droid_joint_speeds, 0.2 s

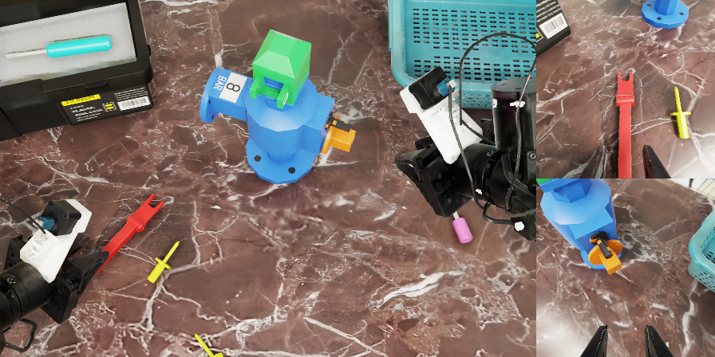R joints 13 77 53 -24 -19 -17, 343 -165 165, 53 47 -70, 62 -78 -5, 33. L joints 6 65 14 4 34 32, 265 236 58, 62 -50 -60, -63 -78 0, 33. Camera 7 -2 857, 41 1 -91, 0 -100 -1

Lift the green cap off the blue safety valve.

[0.08, 0.64, 1.16, -0.64, -0.48, -0.44, 0.64, -0.01, -0.03, -0.02, -0.03, -0.01, -0.02, 0.63]
